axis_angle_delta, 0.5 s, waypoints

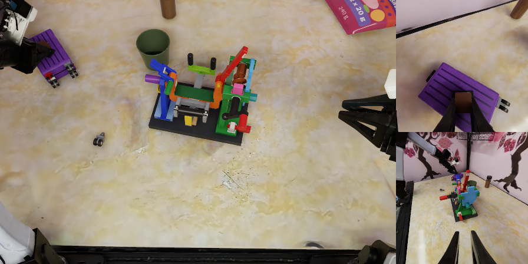R 249 -232 234, 44 85 -30, 89 -46 0, 19. L 499 405 72, 65 -29 -71, -42 -91 -1, 20. Camera -2 12 712, 41 1 -91, 1 -100 -1

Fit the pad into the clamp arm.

right position: 0.0 0.0 0.0; rotation: 0.86 -0.44 0.27 0.1; gripper: 1.9
left position: 0.0 0.0 4.0; rotation: -0.38 0.92 0.03 0.4; gripper: 0.0
